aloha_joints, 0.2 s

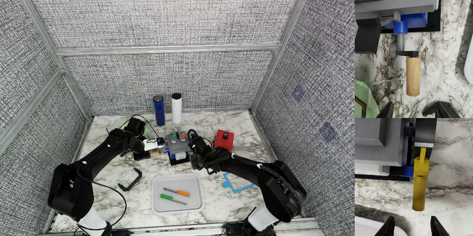R joints 36 90 55 -28 10 19, 312 -114 91, 48 12 -87, 25 -97 0, 40. L joints -21 96 75 -48 11 57, 343 135 137, 25 -30 -92, -96 -19 -20, 45. Camera -124 6 885, 68 -3 -73, -5 -100 -1
[-0.375, 1.674, 1.305, -0.842, 0.190, 0.994, 0.48, 0.636, 1.567, 0.956, -0.484, 0.178, 0.338, 0.43]

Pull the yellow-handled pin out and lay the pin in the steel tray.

[-0.375, 1.674, 1.305, -0.842, 0.190, 0.994, 0.49, 0.630, 1.568, 0.973, -0.474, 0.210, 0.366, 0.44]
